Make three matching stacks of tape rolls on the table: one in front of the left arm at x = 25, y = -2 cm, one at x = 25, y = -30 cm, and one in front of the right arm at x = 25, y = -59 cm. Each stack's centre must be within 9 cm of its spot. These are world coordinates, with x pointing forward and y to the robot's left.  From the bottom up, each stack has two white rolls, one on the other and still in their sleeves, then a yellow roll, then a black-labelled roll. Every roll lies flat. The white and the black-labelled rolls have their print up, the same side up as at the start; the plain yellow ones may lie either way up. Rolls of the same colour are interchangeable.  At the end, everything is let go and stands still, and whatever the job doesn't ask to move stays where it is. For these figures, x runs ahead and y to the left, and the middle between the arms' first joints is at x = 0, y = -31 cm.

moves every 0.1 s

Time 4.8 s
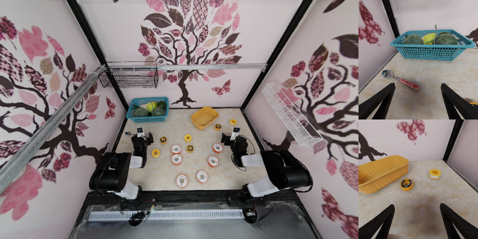C550 R590677368510535593599503489089 L429672367478528593597506521088

R495500493497499499500 L509500497497501500500
R489500487494497499500 L519500494494503501500
R476501470483493497500 L541500486483507501500
R466502457473489495500 L555499481473510502500
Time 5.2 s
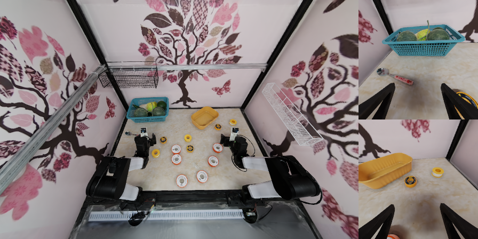C550 R585675363505540591600502494089 L438672365485536592599509513088

R460508444459485491500 L567502475459514504500
R460517437447483488500 L568511468447515506500
R462528428438481485500 L567527456435517510500
R463535417431479482500 L568535446427520512500
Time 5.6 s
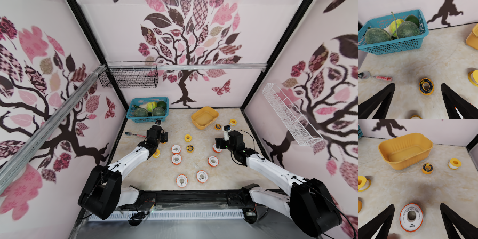C550 R570671353494569572599495513089 L462666364499565576599512490088

R462532407430478482500 L573537439424522513500
R462527403430478482500 L575534433425523512500
R474528410441483485500 L559538434435519511500
R487529422453489487500 L538543437446514510500
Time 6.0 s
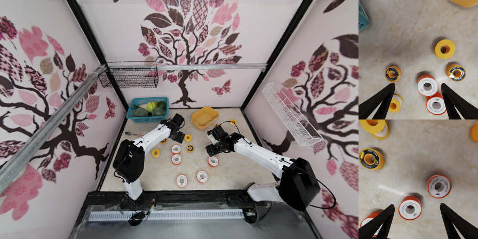C550 R554678333494597522592497540089 L490675356506596526591506460088

R501526443468495490500 L507541446461507508500
R503520465479498494500 L494530463474503506500
R503509482489500497500 L493513479486501503500
R503503489494500498500 L495504488492501502500
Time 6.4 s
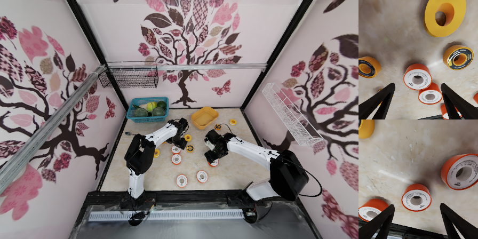C550 R554685324499600503590499543089 L492684347501600503589501455088

R503500490495500498500 L495502492495500502500
R503500490495500498500 L495502493495500502500
R504500490495500498500 L495502494496500502500
R504500490495500498500 L495502494496500502500
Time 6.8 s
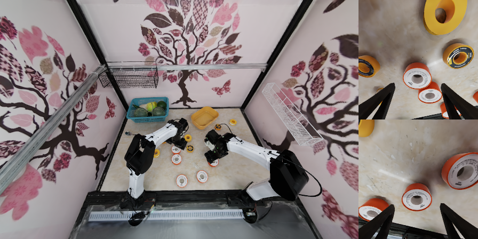C550 R554685324500600502590500543089 L491684346501600502589500455088

R503500492496500498500 L496502495496500502500
R502500494 L497502496497500501500
R501500497
hold
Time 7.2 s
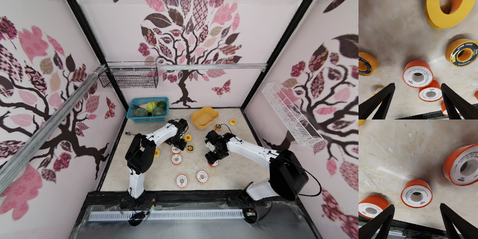C550 R555685322501600498590500544089 L490684345499600499589500455088

hold
R498499502 L501498501
R498499502 L501498501
R499499502 L501499501
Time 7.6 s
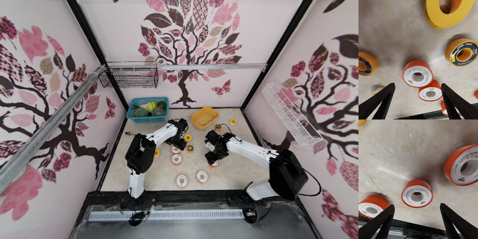C550 R555685322501600498590500544089 L490684345499600498589500455088

L500499501
hold
R500513500 L499513499
R499526500 L498526497
R500532500 L498533497
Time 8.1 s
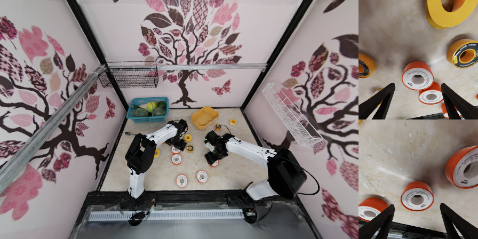C550 R555688322502600498590499543089 L490687344499600498589500455088

R500532499 L498533497
R498519503 L501522501
R497510504503500502500 L501514502
R498505502 L501508501
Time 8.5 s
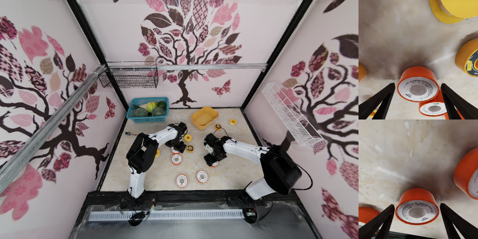C550 R555693322501600498590499543089 L490693344500600499589500455088

R500504500 L500507499
R501504498 L499507498
R501504497 L498507497
R501503498500500500473 L498506497499500501474
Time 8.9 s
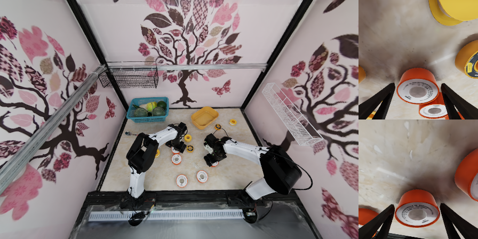C550 R555694322501600499590500543083 L490693344500600500589500455082

R501501499500500500473 L499505498499500501474
R500500501500500500485 L500502499500500500486
R500500500500500500494 L500502499500500500494
R500500500500500500494 L500502499500500501494
R500500501500500500494 L499502499500500501494
R500492500500500500504 L499493499500500501504
R500485500 L499485499
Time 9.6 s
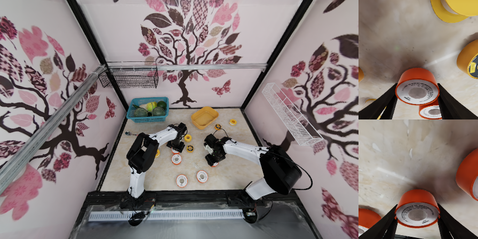C550 R555694321501600498590499543068 L490694344500600499589500455068

R507470502500503500500 L492467497500498500500
R515456504501506501500 L485450494500496500500
R537459509501514501500 L464447488501492499500
R559472510500520500500 L446450483503489498500
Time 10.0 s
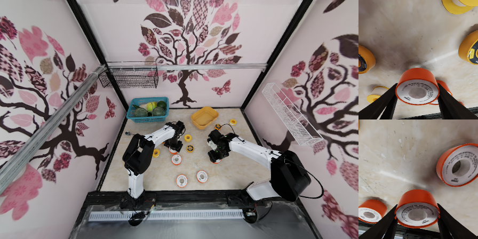C550 R560685325498600501594501534068 L483686342499600497591500459068

R571487508497522498500 L430465475503486499500
R571496505496520498500 L425480470501486500500
R556505502497514498500 L428488471501487500500
R543511500498509499500 L430489474502487500500
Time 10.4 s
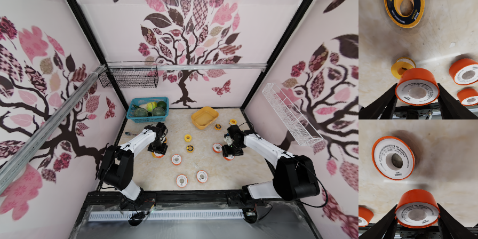C550 R582684328499600499600501507068 L458682332499600496598500478068

R523514499499503499500 L433489477504489499500
R511516501 L434491478504490500500
R504511502 L449502483504494500500
R503507502 L463513488504497500500
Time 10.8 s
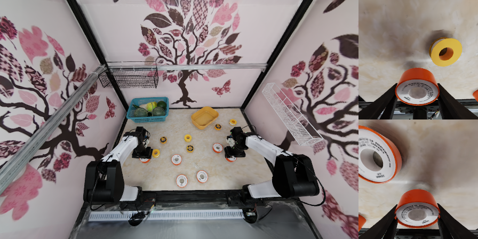C550 R585688328499600499600501505068 L437684323501600495600499495068

R503502503 L481516496504501500500
R503501502 L492513504505503501500
R504501500 L498503511507503501500
R504501499 L498499511506502501500
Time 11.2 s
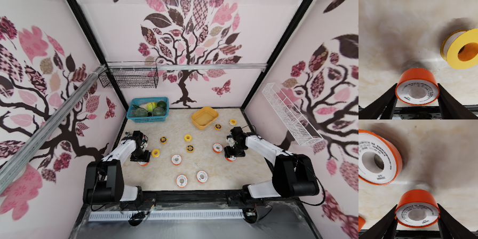C550 R585688328499600500600501505068 L434689322501600496600499494068

R503501499 L498496508504501501500
R502501499 L499495505503501501500
L499495504
L499495503
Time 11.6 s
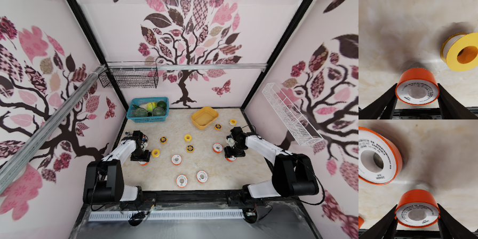C550 R585688328499600499600501507068 L434689323501600497600499493068

L499495503
L499495503
L500495503
L500495503
L500496503
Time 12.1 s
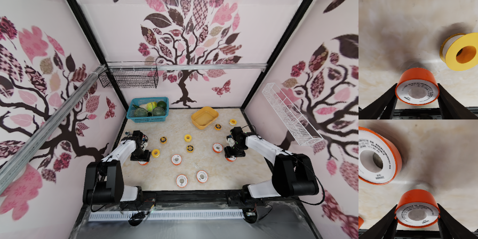C550 R585688328500600499600501507068 L434689323501600498600499493068

L500497503
L500498502
hold
hold
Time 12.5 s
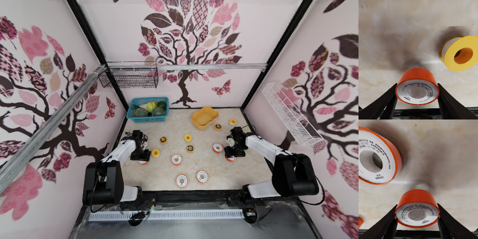C550 R585688328500600499600500507068 L434688324501600499600499493068

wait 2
R500508500 L500507500
R500516500 L500514500
R500519501 L500518500
R499517503 L500521498
R499509507 L501519497
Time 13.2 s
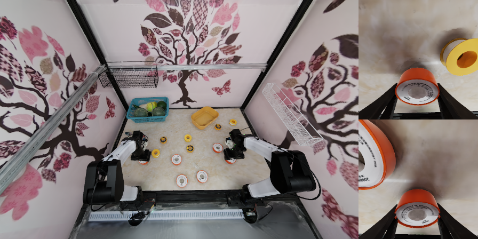C550 R585694326500600496600500507068 L434690324500600501600500493068

R499504508503500500500 L500514497
R499501507 L500511497
R499500505 L500510495
R499500505 L501510494
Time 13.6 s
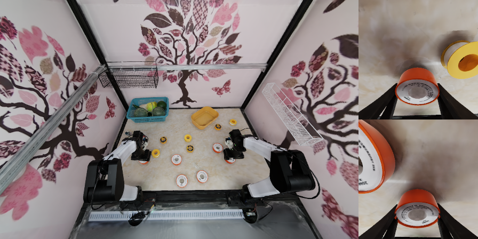C550 R585694327500600497600500507068 L434691325500600502600500493068

R499500504 L500510494497500500500
R499500504502501500520 L500508495497500500521
R500500504502501500520 L500504498498500500521
R500500503501501500514 L500502499500500500514
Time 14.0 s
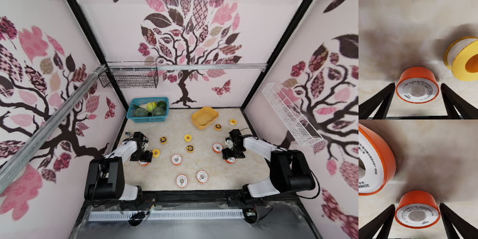C550 R585694328500600499600500507087 L434693324501600499600499493087

hold
hold
hold
R500490500 L500489500
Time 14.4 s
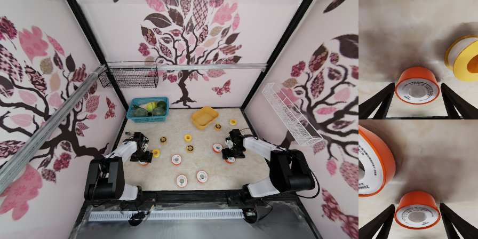C550 R585695328500600499600500506087 L434694324501600499600499493087

R500481500 L500479500
R493463507500499500500 L513463501500503500500
R486449514500498500500 L526448504501506500500
R470455530500496500500 L552457502501510500500
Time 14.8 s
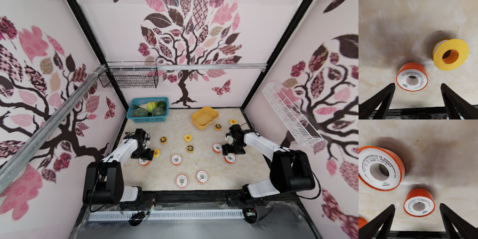C550 R583684334500600501600500507087 L440684326500600501599500486087

R457471538498495500500 L569473497499512500500
R458497533495496500500 L578489491496513500500
R465513525494498499500 L579495494496512500500
R481517510495500500500 L579497500498511500500
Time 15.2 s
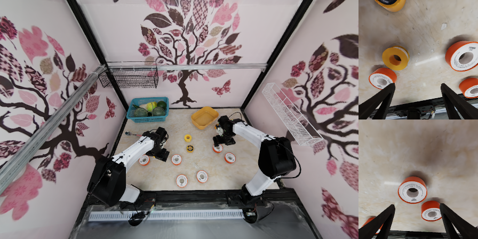C550 R571683346500600499599500513087 L466680324500600499594500465087

R490515504 L580496503500510500500
R496508501 L569501503500507500500
R496504500 L558506503500505500500
R497504498 L532513502
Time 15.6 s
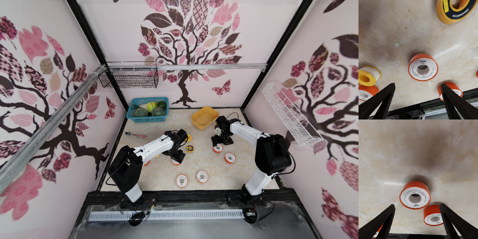C550 R569685348500600499599500512087 L488682324499600498588500452087

R497504497 L515516503
R497504496 L505510504
R498503496 L502506503
R498503496 L501504501
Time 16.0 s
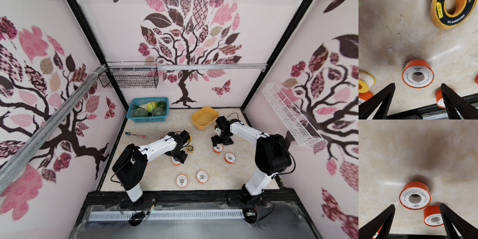C550 R570686347500600499599500512087 L491685325500600500588500453087

R498502498 L500503500
R498501499 L499503500
L499503499
L499503499
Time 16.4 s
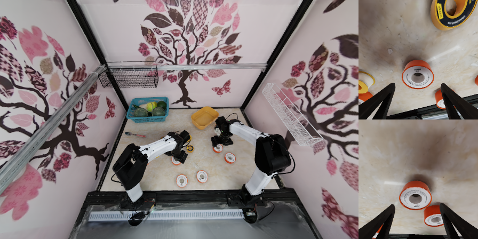C550 R569686347500600498599500512087 L491685325500600499588500453087

hold
hold
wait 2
R498511499 L500511500
R497522498 L500522500
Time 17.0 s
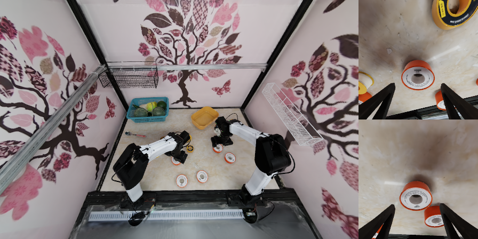C550 R569687347500600498599500512087 L490687324499600499589500454087

R497527498 L500527500
R498525501 L502524502
R498513505 L504512505502500498500
R498505506504500500500 L505503505502501497500
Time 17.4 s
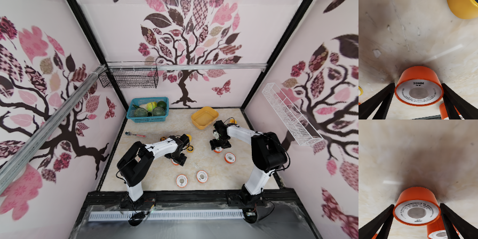C550 R568695346501600496599500513087 L490695324498600498589501454087

R499500505 L504499504502501498500
R500500503 L503499502
R501499502 L502499501
R501499501
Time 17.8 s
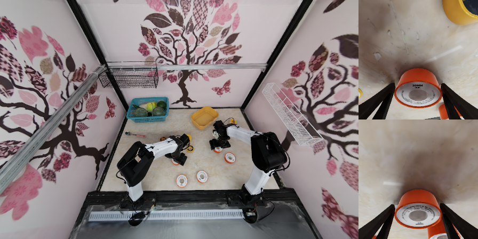C550 R568695346500600498599500513087 L490695324499600499589500454087

R501499501500501500474 L501499500500500499474
R501498501500501500474 L501499500500500499474
R500498501500501500486 L500499500500500499486
R501498501500500500493 L500499500500500499494
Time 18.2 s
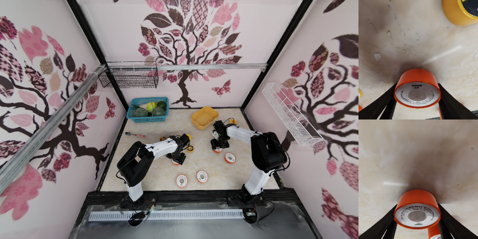C550 R568695346500600498599500513069 L491695324499600499589500454068

R500498501500500500493 L500499500500500500494
R500498501500500500494 L500499500500500500494
R500488501500500500504 L500489501500500500504
R500478501 L500479500
R486464494501496500500 L489457500500496500500
R471454487501491500500 L481437502501492499500
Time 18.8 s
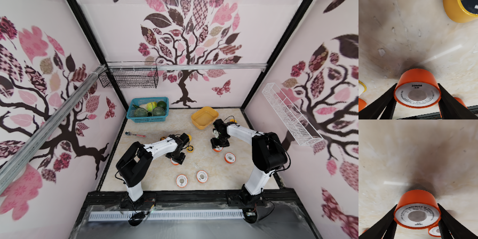C550 R566690346500600498599500514069 L489690324498600498589500455068

R448462473501484500500 L455440501502485499500
R433475465500480500500 L433455497501481500500
R428490458499478499500 L415478490498477502500
R427495459499477499500 L410493487495477502500
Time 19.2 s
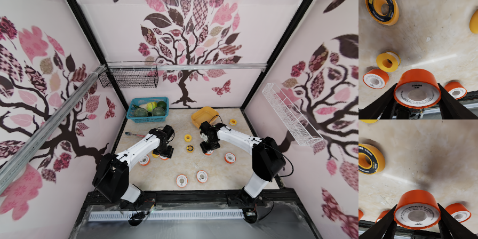C550 R543683335500600499592500539069 L468677326501600501598499478068

R427496465500478500500 L414497489496479502500
R427499467499479499500 L417497492498481501500
R437507471499484499500 L430501493500487500500
R447513474499487498500 L441506494500492500500
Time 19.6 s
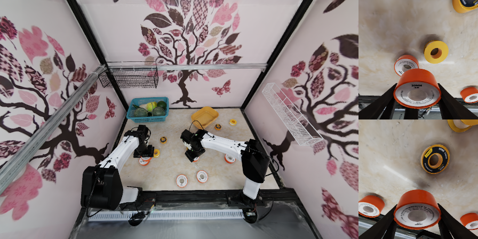C550 R519683324500600500579501561069 L440677324501600498600500506068

R472518484499493498500 L467512496
R487520495499497499500 L487516501501502500500
R498514501 L499511504502504500500
R500510503 L500506505502502500500
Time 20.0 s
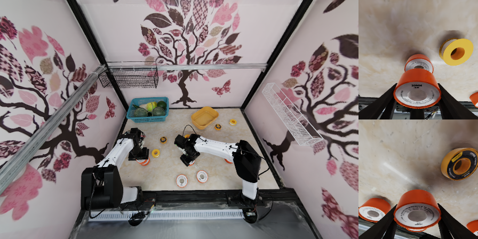C550 R513686321501600499576500565069 L434681322501600498600499508068

R501508502 L500501506
R501507502 L501500504
R502507501 L501500502
R502507501
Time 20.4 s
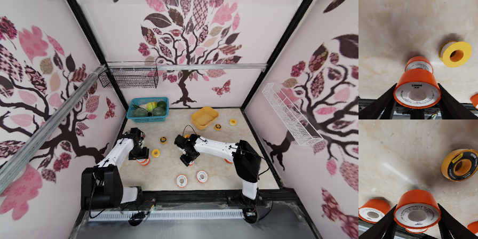C550 R513687321500600499576500565069 L434682323501600499600499507068

R502506501
R501504501
hold
hold
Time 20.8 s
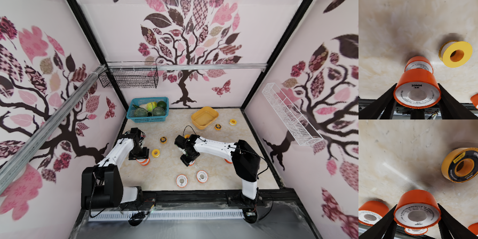C550 R514688321501600499576500565069 L434682323501600499600499507068

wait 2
R501508500 L501508501
R501517499 L502516500
R501520499 L502521499
R499519500 L501520498
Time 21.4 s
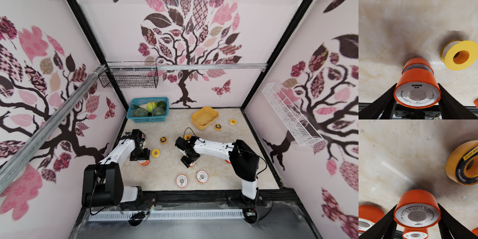C550 R515693320502600498576500565069 L434686323501600498600499506068

R496510502 L500512501
R495503503 L499506503
R496500502 L500503502
R497499501 L500502500
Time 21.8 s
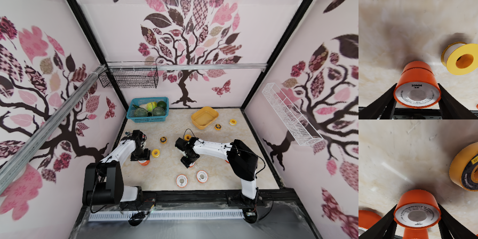C550 R514695321501600498576500565069 L434688324501600500600499506068

R498499501 L500502498
L500502498
R499499500501500500520 L500502497499500500521
R499499500501500500520 L500501498499500500521
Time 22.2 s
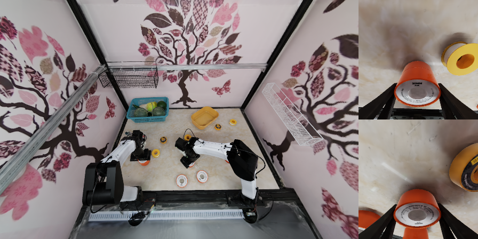C550 R514695321501600498576500565081 L434688324501600500600499506081

R499499501500500500513 L500501499499500500514
hold
hold
hold
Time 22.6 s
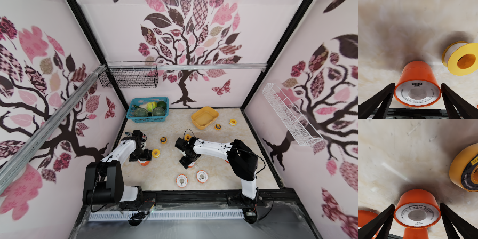C550 R514695321501600498576500565087 L434688323501600499600499506087

R499491500 L500489499
R499482500 L500479499
R497463494 L508458506500506500500
R496447487 L517440515502513500500
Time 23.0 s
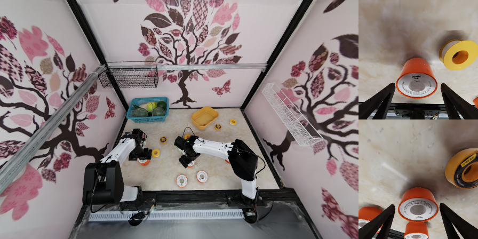C550 R513691322501600498577500564087 L436683325501600498600499503087

R488447464500502500500 L538452528502522500500
R481453442 L553475532500529500500
R477471426 L546514522496527501500
R476485425499504499500 L531537515496523501500
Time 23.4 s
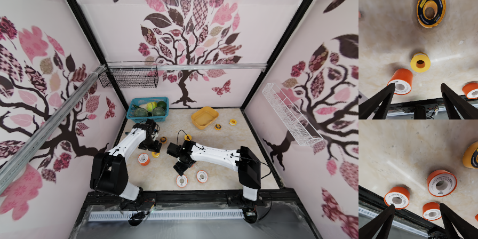C550 R504680304501600499575500567087 L451677334500600498597499475087

R482502443500506499500 L512535509500514500500
R486513459500507500500 L504528509502509500500
R493519480500507500500 L502514509504505499500
R498524491500506500500 L501506509504503499500
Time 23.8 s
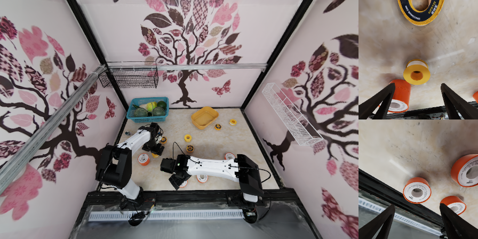C550 R500682292501600499577500564087 L453686335500600497594499467087

R500518498500504500500 L501501507503502499500
R499510498 L500500504
R498503499 L500500503
R499503498 L499500502
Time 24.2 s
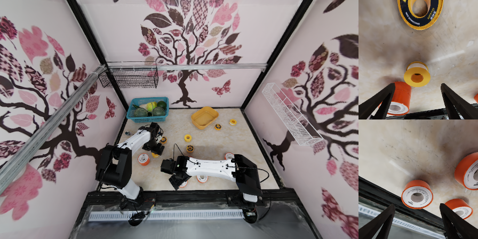C550 R500685292501600499578500562087 L453686336500600499594499466087

R501503498
R501503498
R502502498
R501501498
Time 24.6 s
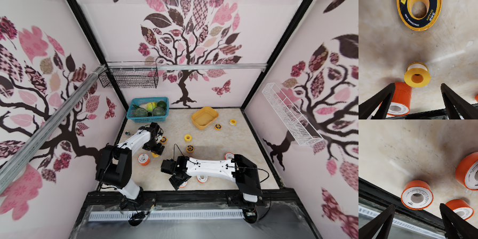C550 R500686292501600499579500562087 L453686336500600499594499465087

R501500498
hold
hold
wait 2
R499511501 L499511500
